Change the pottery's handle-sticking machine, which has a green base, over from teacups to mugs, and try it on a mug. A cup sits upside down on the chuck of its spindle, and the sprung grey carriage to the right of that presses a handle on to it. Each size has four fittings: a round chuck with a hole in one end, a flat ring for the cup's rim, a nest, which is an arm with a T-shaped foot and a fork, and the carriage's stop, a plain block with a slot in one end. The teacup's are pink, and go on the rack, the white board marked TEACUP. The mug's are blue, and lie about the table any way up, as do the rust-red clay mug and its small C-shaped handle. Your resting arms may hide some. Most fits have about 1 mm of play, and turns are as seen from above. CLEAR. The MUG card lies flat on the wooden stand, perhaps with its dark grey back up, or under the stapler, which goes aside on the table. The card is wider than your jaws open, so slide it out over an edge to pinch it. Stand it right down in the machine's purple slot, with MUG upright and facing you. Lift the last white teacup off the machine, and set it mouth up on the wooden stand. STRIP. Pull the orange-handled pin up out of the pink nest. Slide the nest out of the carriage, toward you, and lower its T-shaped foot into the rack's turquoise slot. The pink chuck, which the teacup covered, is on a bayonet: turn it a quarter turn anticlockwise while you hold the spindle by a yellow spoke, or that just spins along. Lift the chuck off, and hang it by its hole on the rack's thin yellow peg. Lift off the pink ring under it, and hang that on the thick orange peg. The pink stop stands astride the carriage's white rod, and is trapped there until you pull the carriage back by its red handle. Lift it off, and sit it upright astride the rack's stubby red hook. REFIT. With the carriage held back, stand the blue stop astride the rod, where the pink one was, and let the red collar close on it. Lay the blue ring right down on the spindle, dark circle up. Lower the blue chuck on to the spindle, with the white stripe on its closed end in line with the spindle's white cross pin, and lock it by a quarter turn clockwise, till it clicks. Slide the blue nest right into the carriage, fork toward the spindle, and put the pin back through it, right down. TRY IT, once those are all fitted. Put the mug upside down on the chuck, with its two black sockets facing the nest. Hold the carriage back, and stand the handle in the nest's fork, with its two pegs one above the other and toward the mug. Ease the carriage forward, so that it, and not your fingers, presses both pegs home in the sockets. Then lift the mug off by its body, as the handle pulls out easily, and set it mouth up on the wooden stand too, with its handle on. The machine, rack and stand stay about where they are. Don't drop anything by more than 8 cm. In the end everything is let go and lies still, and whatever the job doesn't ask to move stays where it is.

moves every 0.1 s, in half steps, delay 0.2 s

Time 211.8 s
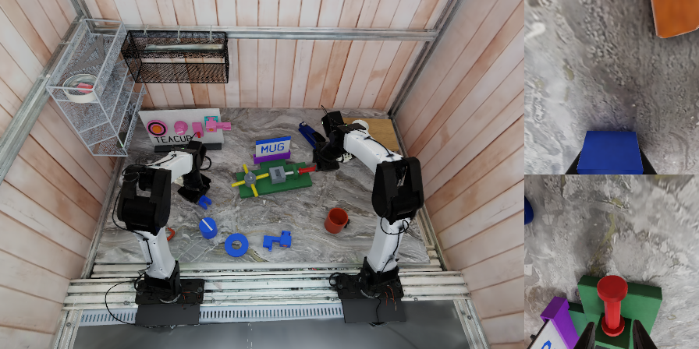C557 R558717400476595519520524405031 L452736376499600498557502582034

L500498500502500499468
hold
hold
hold
hold
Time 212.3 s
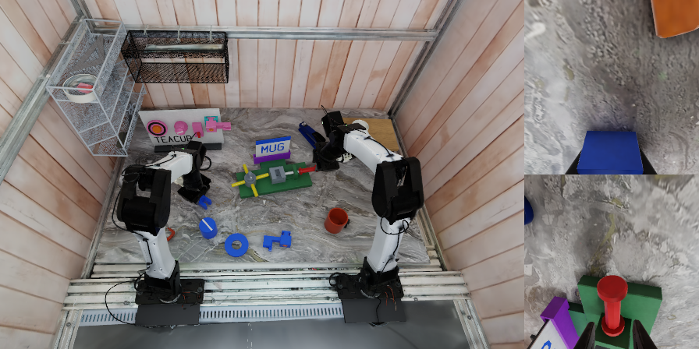C557 R558717400476595519520524405031 L452736376500600498557502582034

hold
L498478487493500500490
L497458473487500502490
L498432482491492501490
L502406503502482499490
L505408523511458498490
L507422529513438498490
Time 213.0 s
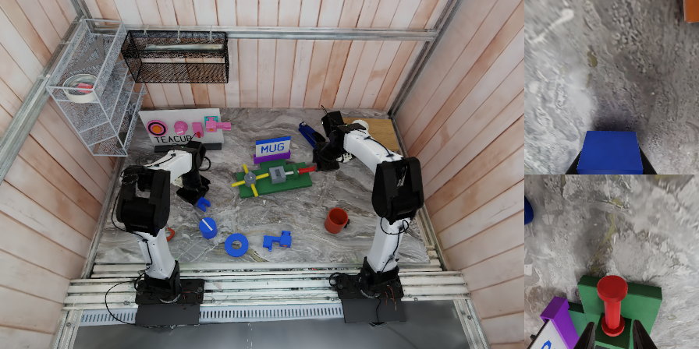C557 R558717400476595519520524405031 L451733373499600493555506583034

L508460519506422498490
L508488512502414499490
L510504512502422499490
L513514516504434499490
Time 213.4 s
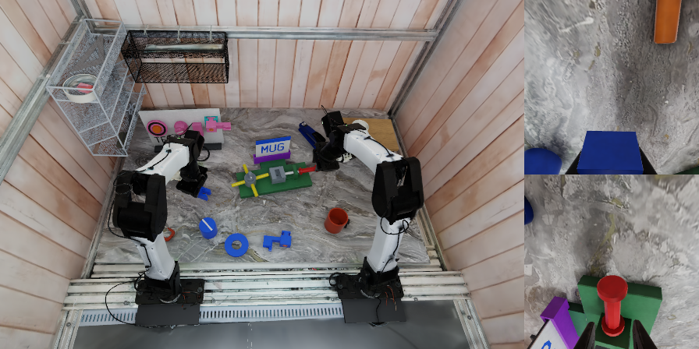C557 R558717400476595519520524405031 L451724377500600499531501595034

L509530506500456500490
L502546496494472502490
L499540491492486503490
L499524498495492503490
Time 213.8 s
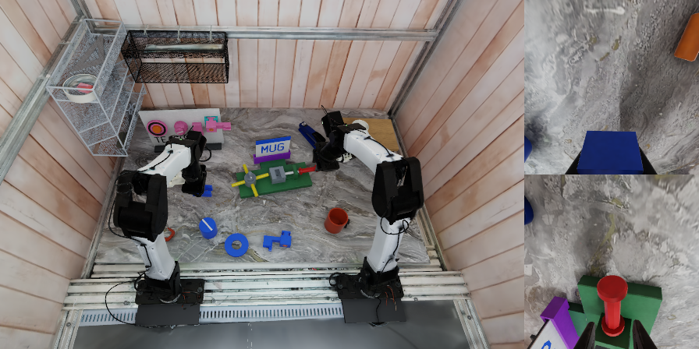C557 R558717400476595519520524405031 L452726377500600501502499600034

L501506504
L502502506
L501502504
L501502504
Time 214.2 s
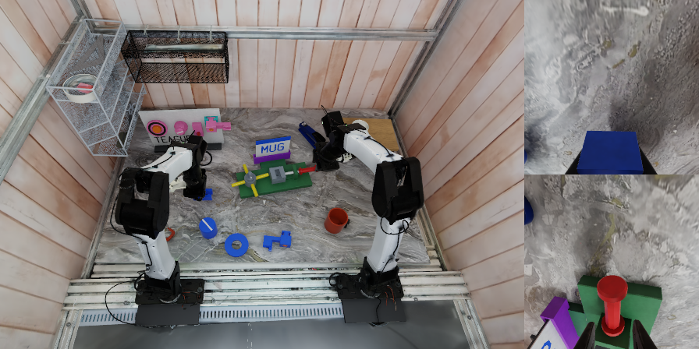C557 R558717400476595519520524405031 L451729376500600498498502600034

L501502504
L501500504
L501496504
L501494504
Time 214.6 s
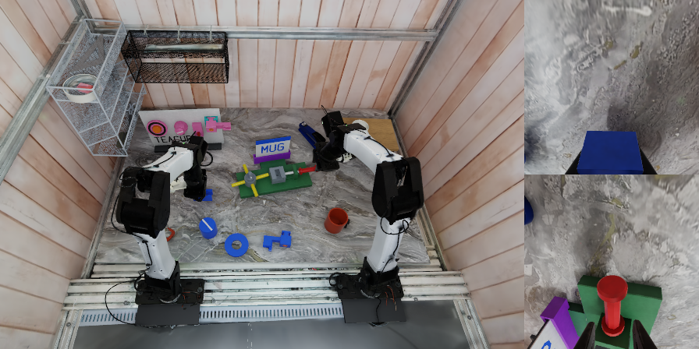C557 R558717400476595519520524405031 L451730376499600497497503600034

L499496503
hold
hold
L499500496
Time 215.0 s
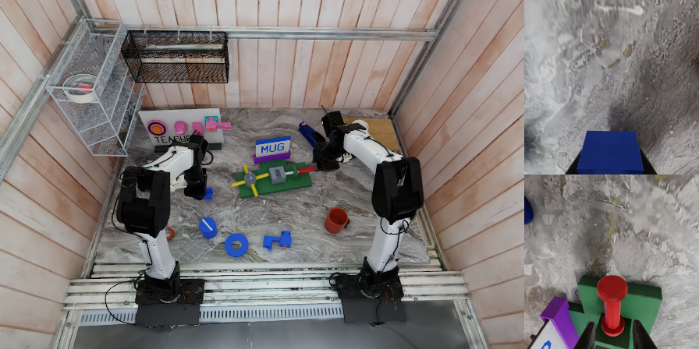C557 R558717400476595519520524405031 L451730377499600498497501600034

hold
hold
hold
hold
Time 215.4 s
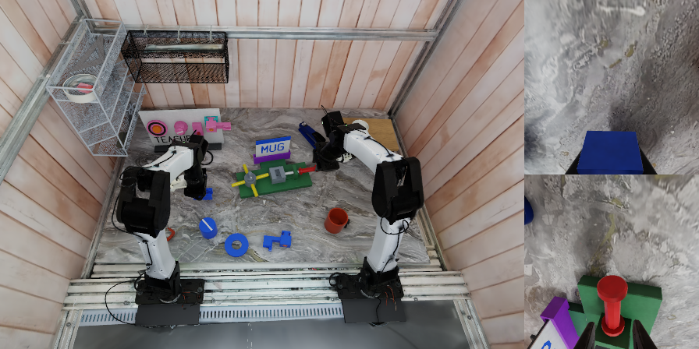C557 R558717400476595519520524405031 L451730376499600498497502600034

L500510500
L500520500
L500520500
L499524498
L499526498
L498524497
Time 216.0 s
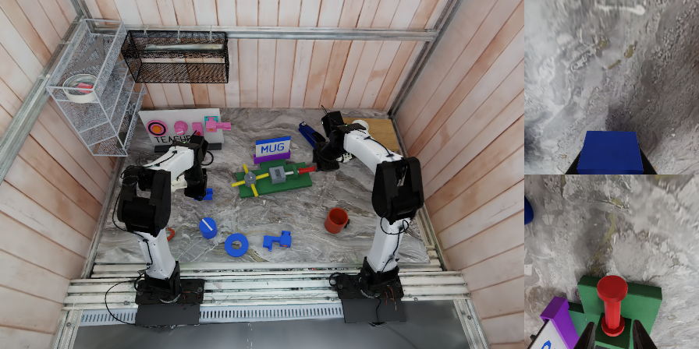C557 R558717400476595519520524405031 L451731377499600498497502600034

L499524498
L499524498
L499524498
L499524496
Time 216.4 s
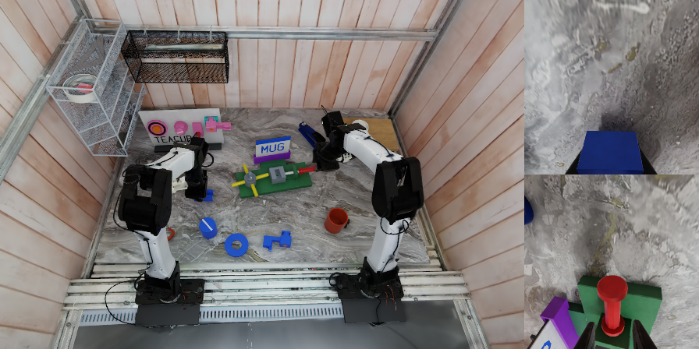C557 R558717400476595519520524405031 L451733377499600498497502600034

L499520496
L498514497
L499512498
L499512496
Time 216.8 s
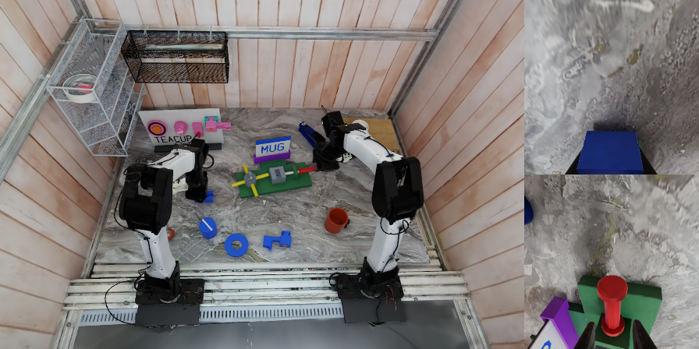C557 R558717400476595519520524405031 L451735377499600498497502600034

L499510496
L499510496
L499508496
L499506498
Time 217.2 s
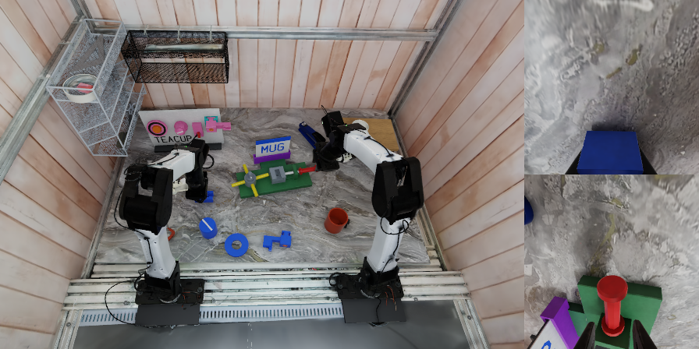C557 R558717400476595519520524405031 L451735376499600498497502600034

hold
hold
L500504500500500500516
L500504500500500500516
L500504500500500500514
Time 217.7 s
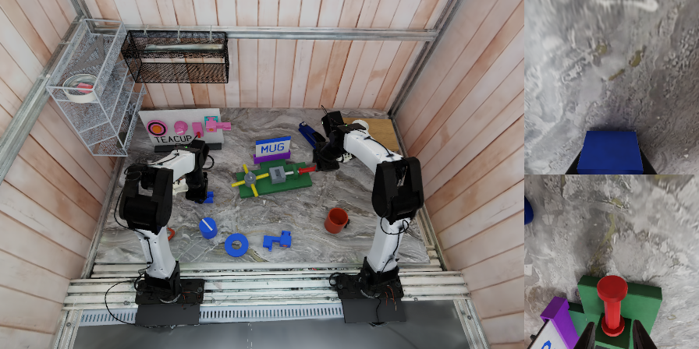C557 R558717400476595519520524405031 L451736376499600498497502600034

hold
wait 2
R497496499500500500507 L498478487493500500500
R492494498502500499507 L496458472487500502500
R493494500502500499505 L505432482491504497500
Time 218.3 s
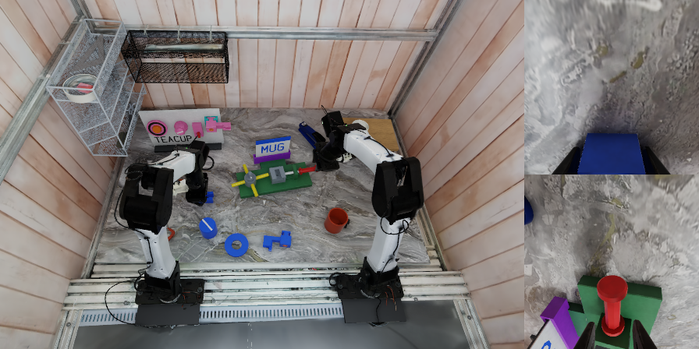C557 R558717400476595519520524405034 L451736376499600498497502600048

R497494499 L516412499500508488500
R497494499 L521414510506508487500
R496494501 L519424511508510473500
R496494501 L514438510507510460500
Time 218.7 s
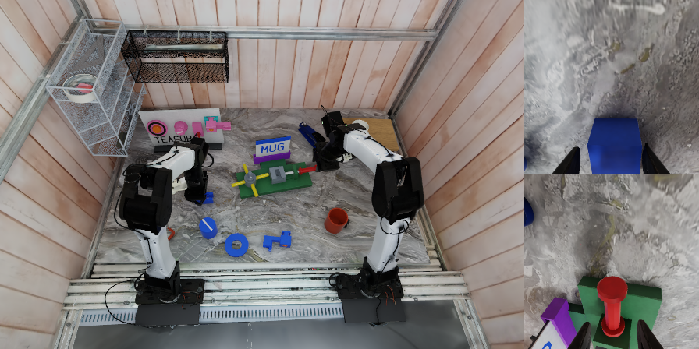C557 R558717400476595519520524405038 L452731375499600494498506600048

R496494501 L499458506505508453506
R496494501 L489468505505504456506
R496494501 L491474504506504462500
R497494499 L500478500508506468500
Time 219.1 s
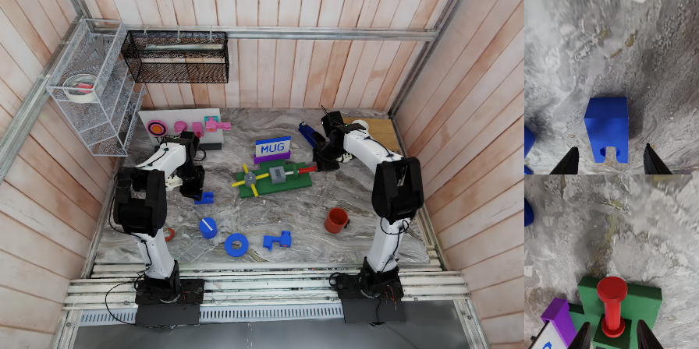C557 R558717400477595519520524405038 L451727376514599495499505600052

R498494501 L503482498508506476500
R500494500 L502482499507504481500
R500494500 L498480501508502483500
R500494500 L494482502507498486500
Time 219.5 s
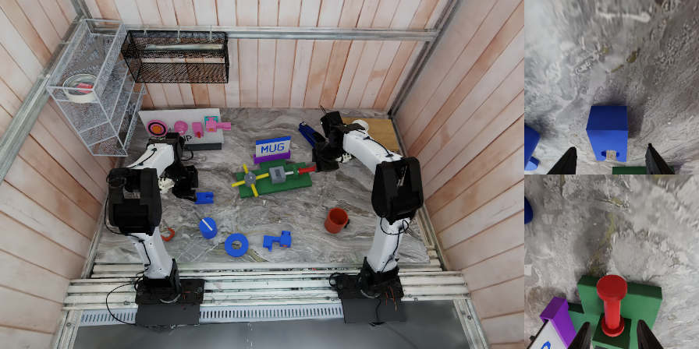C557 R557717400477595519520524405038 L449727376527596495499505600054

R500494500 L493484500507498486500
R500494500 L498482501507500488500
R500494500 L503478505508502490500
R500494500 L508478504507502493500
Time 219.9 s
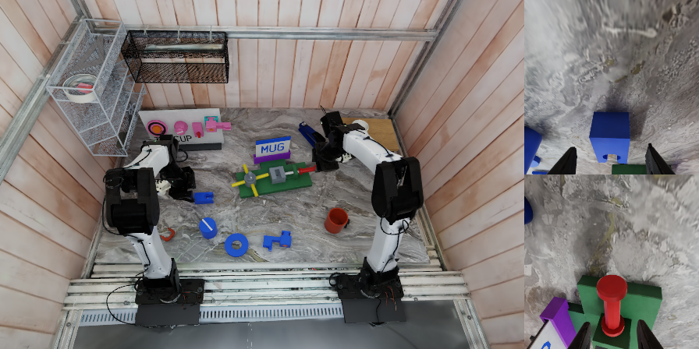C557 R557717400477595519520524405038 L447728375530595496497505600054

R500494500 L508478504507502493500
R500494500 L506478506506502494500
R500494500 L507478503506502494500
R501496502 L505480504507502496500
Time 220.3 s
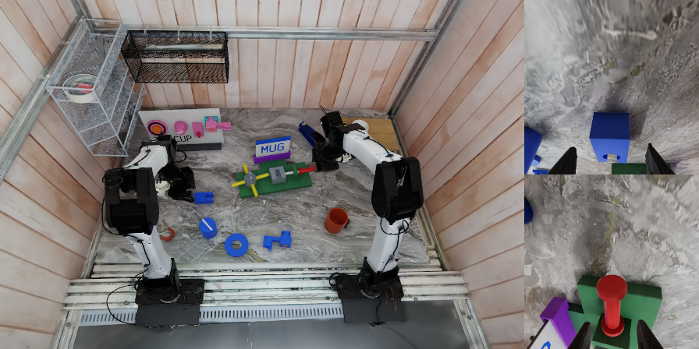C557 R557717399477595519520524405038 L447728375532595496497505600054

R501496502 L502482503505500497500
L501488502
L500496500
hold
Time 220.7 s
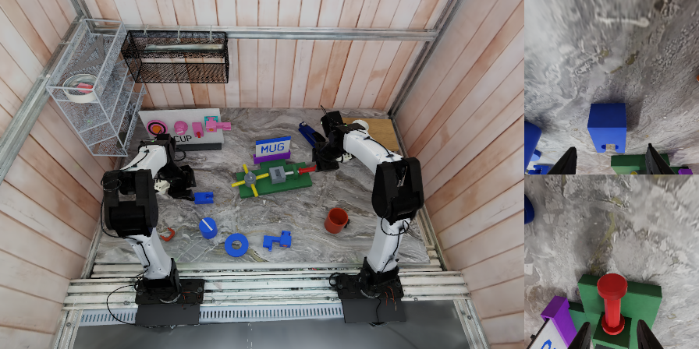C557 R557716399477595519520524405038 L447726376534594499498502600054

hold
hold
hold
hold
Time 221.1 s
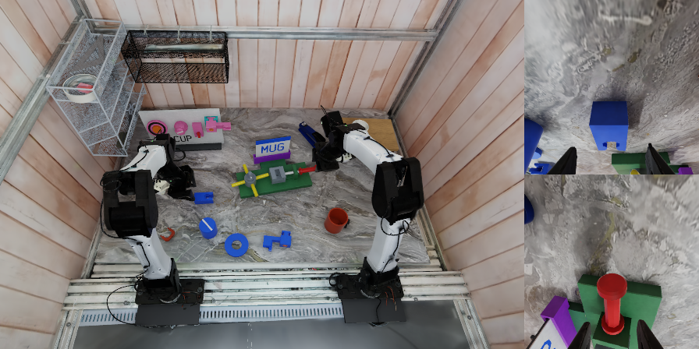C557 R557716399477595519520524405038 L447725376534594498498502600054

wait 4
R495516503 L503518498500496500500
R490530507 L508532495500492500500
R490532507498500501500 L508536495499492498500
R490542507 L510538493499492498500
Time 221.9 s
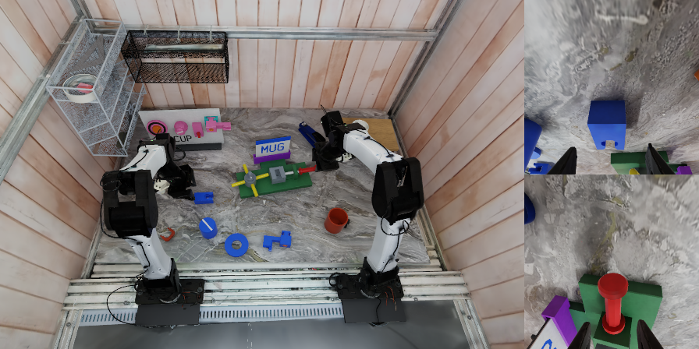C557 R557716400477595520520525405038 L447726376534594500497501600054

R489550502 L512534500
R488556500493498500500 L514536500
R491558497492498498500 L513530498
R491562494490498499500 L513530498
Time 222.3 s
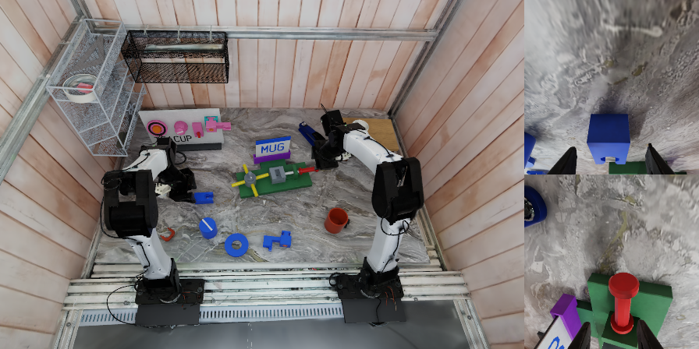C557 R557716402476594523519528406038 L448730376534594501495501600054

R490562492490498499500 L513532494
R490564492489498498500 L513538491
R491562489489498498500 L513534491494498499500
R491560489489498498500 L512532492
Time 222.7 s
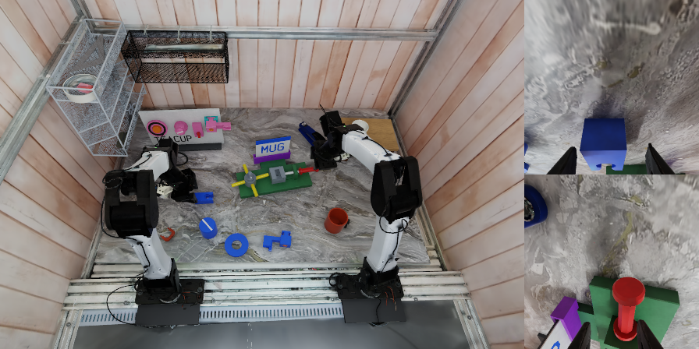C557 R556718403476594523519528406038 L449731376534594502494499600054

R493558490490500499500 L512532492
R493556490490500499500 L511530491494498499500
R495556489489500498500 L509526489494498499500
R496554486489498498500 L508524490494498499500
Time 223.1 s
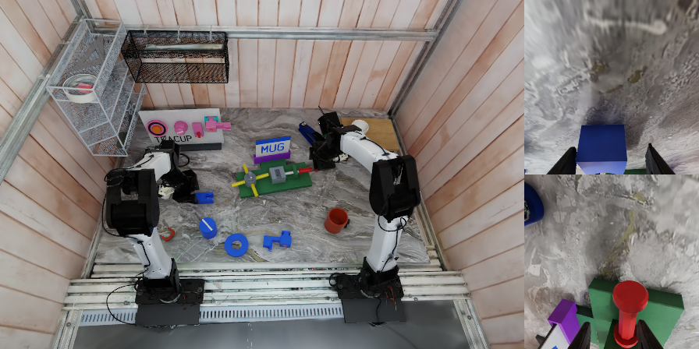C557 R555719403475594523519528406038 L449733377534594503494499600054

R496552486489498498500 L508522490494498499500
R496550486489498498500 L507520488494498499500
R496550486489498498500 L507520488493498500500
R497544488490498499500 L507518488494500499500
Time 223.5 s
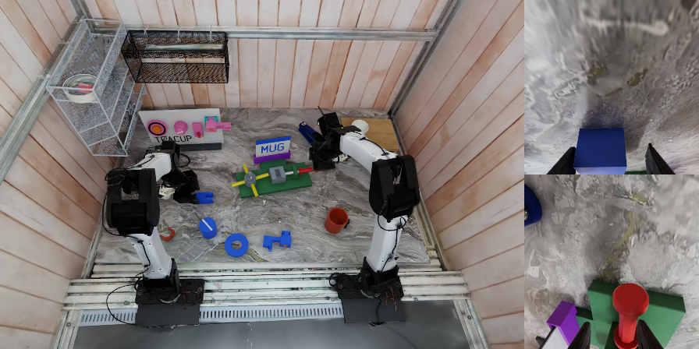C557 R555721403475594523519528406038 L450734377534594503494499600054

R499526491494500499500 L504512495
R499506498 L501504497
R497496502
R497494502
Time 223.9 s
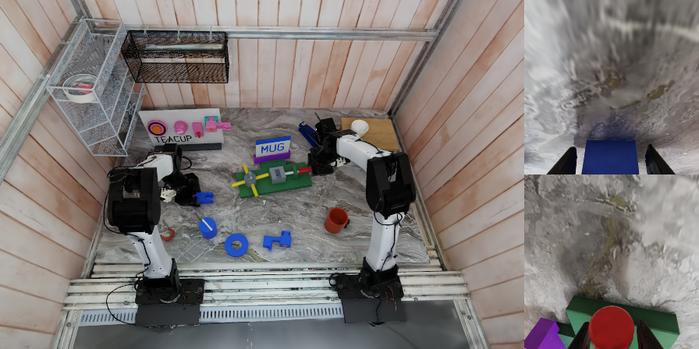C557 R555727401477596518520523405038 L450736375534594500494502600054

R500494500
R500496500
R500496500
R500496500
R500496500
R500496500
R500496500
R500496500
R500496500
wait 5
R500496500500500500462 L500500500500500500460
R500496500500500500462 L500500500500500500460
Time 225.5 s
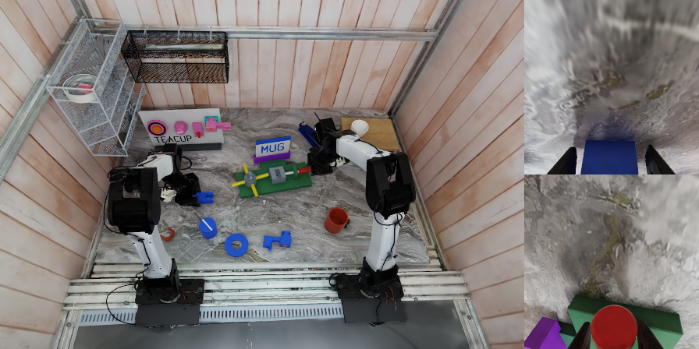C557 R555727402476595519520523405038 L450736375535594501494502600054

R503498501500500500482 L502500499498500501465
R506498501500500500484 L500500500500500500468
R506498501500500500484 L500500500500500500468
R503498501500500500484 L500500500500500500468
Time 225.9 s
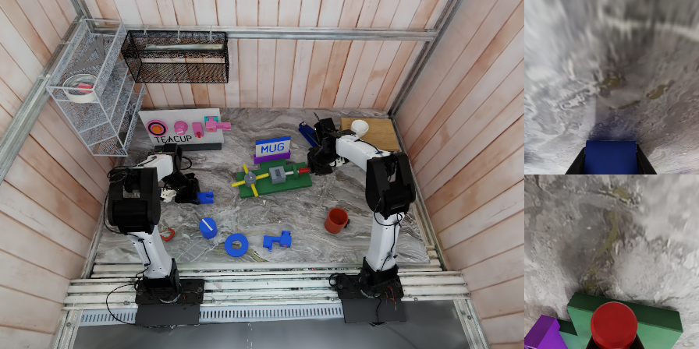C557 R554726402476595518520523405017 L450736375535594501494502600034

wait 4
R511498502 L500478486493500500490
R521498503500496500490 L501456473486500500490
R531498504 L502428477490504499490
R540498507 L502404492499508498490
R550498508 L513382527519522497490
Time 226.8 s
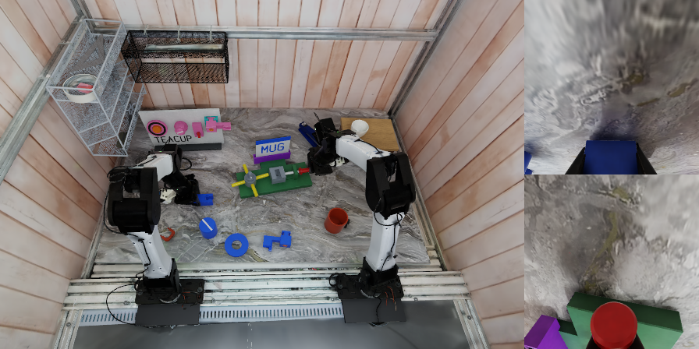C557 R554726402476595518520523405017 L451734372535594494494508599034

R554498510 L522372552534538494490
R557498510 L551372581554562491490
R562498510 L574376598566578490490
R564498513 L596390599575590491490
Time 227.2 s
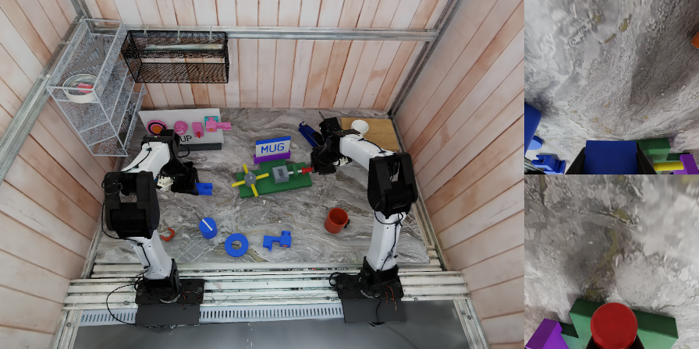C557 R558726402474595518520523405017 L452719379535594501504498600034

R566498514 L605408598579596493490
R570498516503500493490 L613432591580598495490
R571498518503502493490 L616440593584598497490
R563498516503502493490 L623438592592598497490
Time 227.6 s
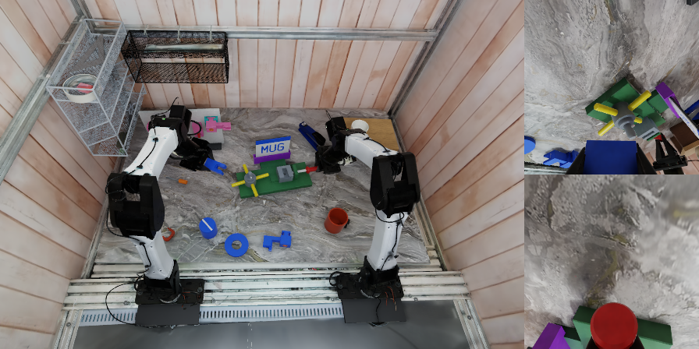C557 R562726403473595518520524405017 L470701395544588517549461578034

R560498515503502493490 L629432590599598497490
R560498515503502493490 L634432584603596497490
R560498515502502492490 L638432579607594495490
R560498515502502492490 L644434570611592494490
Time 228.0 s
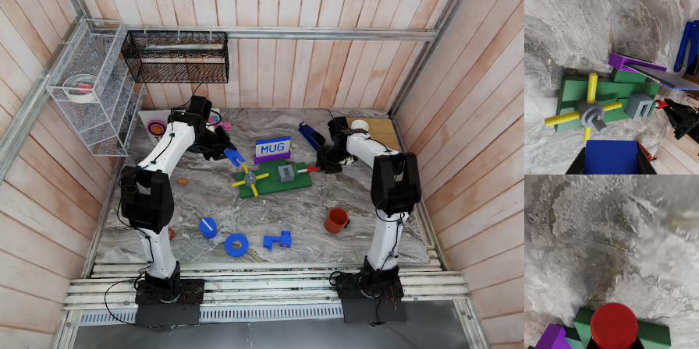C557 R562726403472594518520524405017 L490695404555580524575440529034

R560498515503502491490 L648434565614590492490
R560498515503502491490 L652432553619588491490
R560498515503502491490 L655430546624586488490
R560498515503502491490 L656432534629582485490
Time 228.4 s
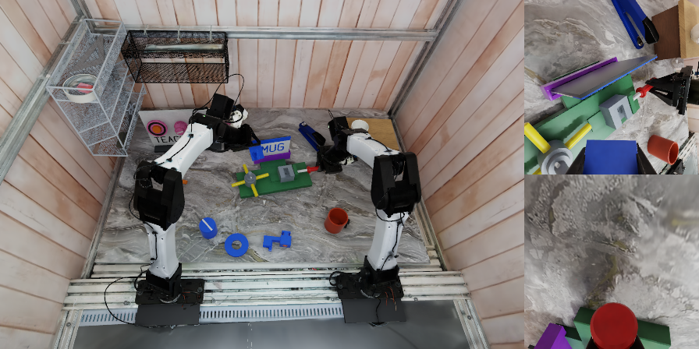C557 R562726403471594517520524405017 L512692408568568528573439468034

R560498515503502491490 L655436525632580483490
R560498515503502491490 L649464505624574481490
R560498515503502491490 L639494485614568480490
R560498515503502491490 L608534472587554483490
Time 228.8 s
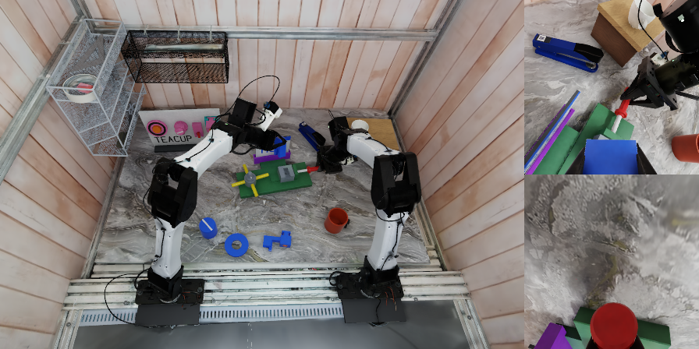C557 R562726403471594517520524405017 L531689407581552528551462423034

R560498515503502491490 L583552469568540487490
R560498515502502489490 L548544485547526488490
R560498515502502489490 L528528499534516487490
R560498515502502489490 L518496512529508486490
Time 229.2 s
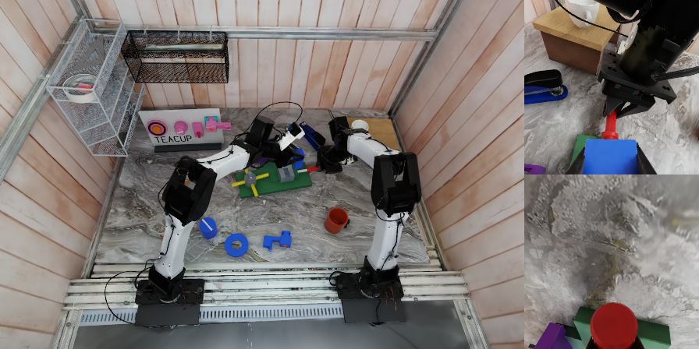C557 R562726403471594517520524405017 L546702399588544519527487405034

R560498515504502488490 L514476515524506486490
R560498515504502488490 L513474513521504488490
R560498515504502488490 L512476511517504489490
R560498515504502488490 L512476511517504489490
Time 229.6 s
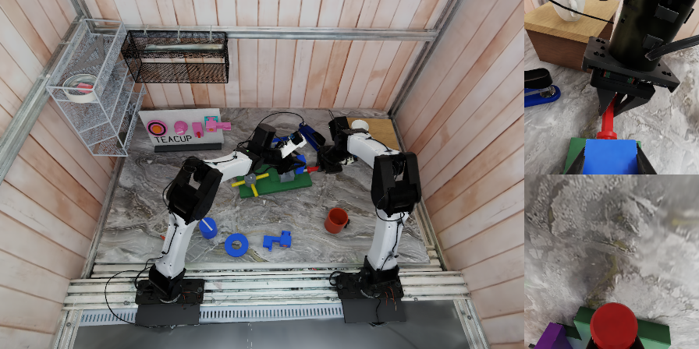C557 R562726403471594517520524405017 L548706397589542518523493403034

R560498515504502488490 L509478511515504490490
R560498515504502488490 L510480508513504491490
R560498515504502488490 L507482507512504492490
R560498515504502488490 L506486506508502495490
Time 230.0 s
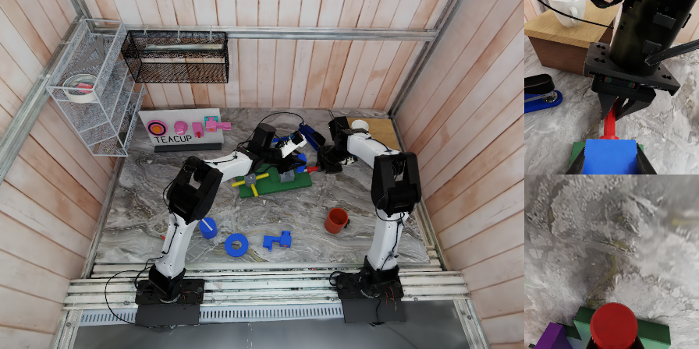C557 R562726403471594517520524405017 L548705398590540518522495403034

R560498515504502488490 L503490505505500497490
R560498515504502488490 L502494503
R560498515504502488490
R560498515504502488490
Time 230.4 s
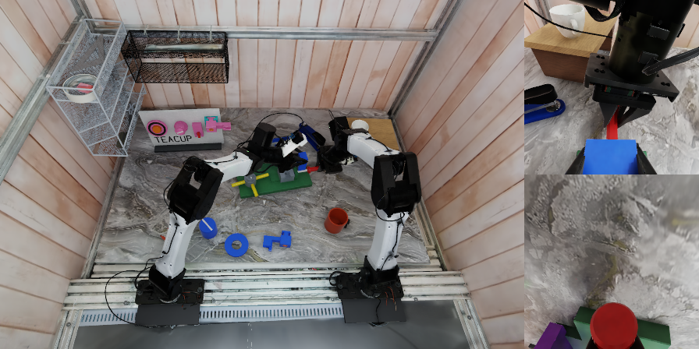C557 R562726403471594517520524405017 L549703399591536519521499402034

R560498515504502488490
R560498515504502488490
R560498515504502488490 L501506502499500498490
R560498515504502488490 L501510502
R560498515504502488490 L503514501
R560498515504502488490 L502516499
R560498515504502488490 L501516497
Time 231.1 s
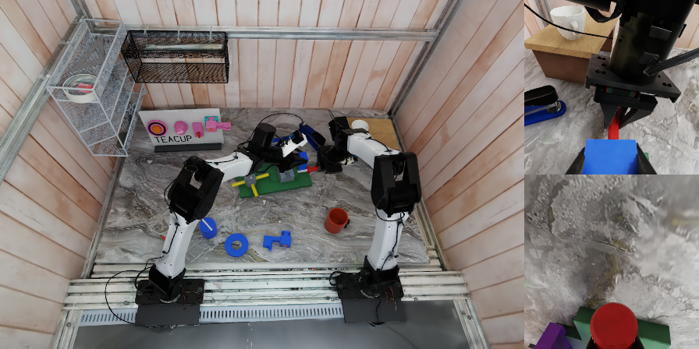C557 R562726403471594517520524405017 L550704399591536519521499402034

R560498515504502488490 L498516497
R560498515504502488490 L498516497
R560498515504502488490 L498514497
R560498515504502488490 L498510497
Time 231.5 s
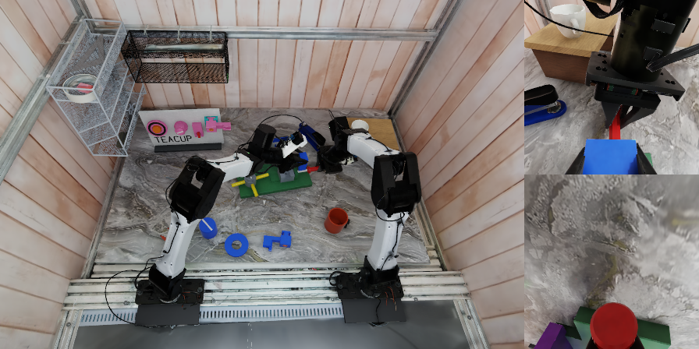C557 R562726403471594517520524405017 L550705399592535519521500402034

R560498515504502488490 L498508497
R560498515504502488490 L498508494
R560498515504502488490 L498508497
R560498515504502488490 L498506497
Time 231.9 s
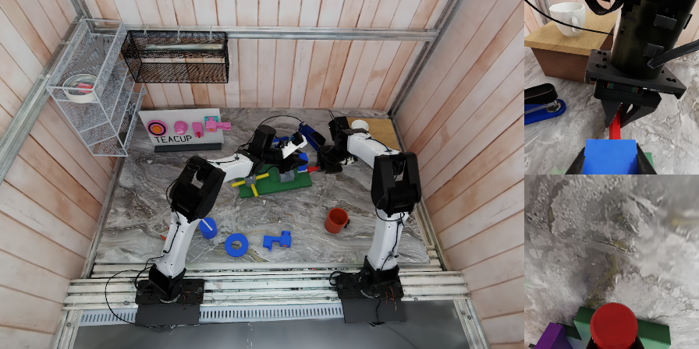C557 R562726403471594517520524405017 L550706399592535519521500402034

R560498515504502488490
R560498515504502488490
R560498515504502488490
R560498515504502488490 L502502499
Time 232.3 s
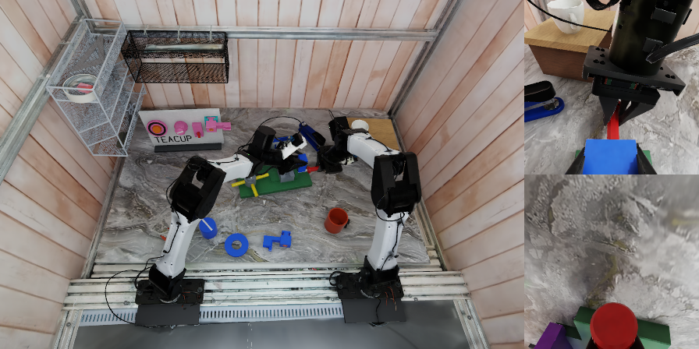C557 R562726403471594517520524405017 L550707399592535519520499402034

R560498515504502488490 L502506496
R560498515504502488490 L502510496
R560498515504502488490 L502512499
R560498515504502488490 L499516503
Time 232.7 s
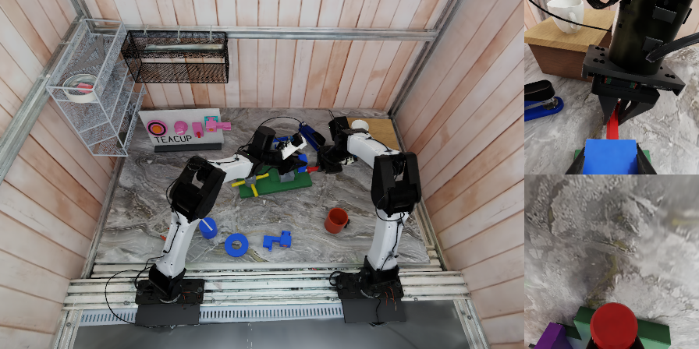C557 R562726403471594517520524405017 L549707399592535519521499402034

R560498515504502488490 L498518504
R560498515504502488490 L499522503
R560498515504502488490 L501524502
R560498515504502488490 L501518502
